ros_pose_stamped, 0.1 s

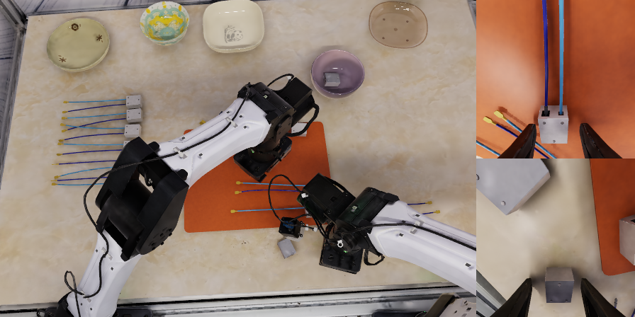R 153 -149 16, 1 -2 -100, 97 -24 1, 54. L 319 -4 22, -1 1 -100, 74 -67 -1, 43. Camera 6 12 853, 37 4 -93, 1 -100 -4
right_pose: {position: {x: 0.1525, y: -0.1487, z: 0.0162}, orientation: {x: 0.787, y: 0.617, z: -0.002, w: 0.009}}
right_gripper: {position: 0.0541}
left_pose: {position: {x: 0.3187, y: -0.0039, z: 0.0225}, orientation: {x: -0.913, y: -0.407, z: 0.004, w: 0.005}}
left_gripper: {position: 0.0427}

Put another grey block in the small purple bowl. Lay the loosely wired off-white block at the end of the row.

right_pose: {position: {x: 0.1545, y: -0.1464, z: 0.0124}, orientation: {x: 0.788, y: 0.615, z: -0.003, w: 0.007}}
right_gripper: {position: 0.0548}
left_pose: {position: {x: 0.3196, y: -0.0025, z: 0.0160}, orientation: {x: -0.913, y: -0.408, z: 0.000, w: 0.003}}
left_gripper: {position: 0.0426}
